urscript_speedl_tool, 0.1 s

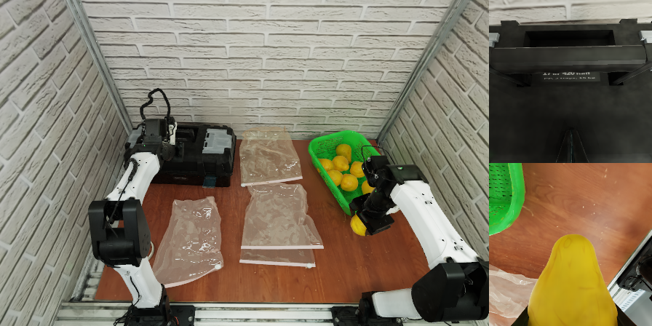R 360 720 346, 0 100 -1, 37 -1 -93, 58. L -247 703 623, 4 72 69, 100 0 -7, 0. Camera 895, 1 78 63, 100 -1 0

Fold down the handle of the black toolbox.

speedl(in_tool([0.063, -0.052, -0.041, 0.11, 0.10, -0.70]), a=5) # right
rq_move(154) # right
speedl(in_tool([0.077, 0.000, -0.078, 0.00, 0.55, 0.01]), a=5) # left
rq_move(255) # left
